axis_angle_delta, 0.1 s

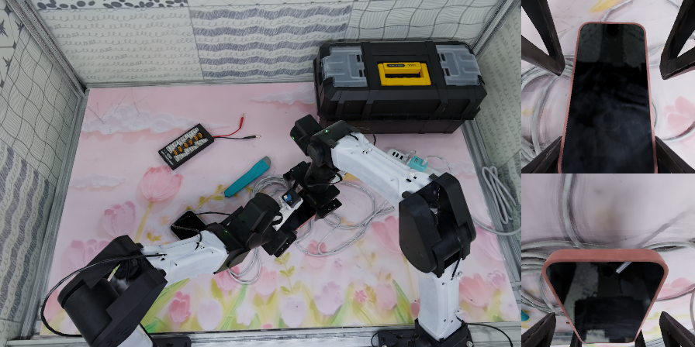R 323 -67 64, -16 20 -97, -80 -60 0, 87. L 280 -9 47, 42 -52 -74, -77 -63 0, 74. Camera -18 42 921, 44 0 -90, -3 -100 -1

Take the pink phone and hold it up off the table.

right position: 0.0 0.1 -1.0; rotation: -0.29 0.94 -0.19 0.1; gripper: 8.8
left gripper: 3.4
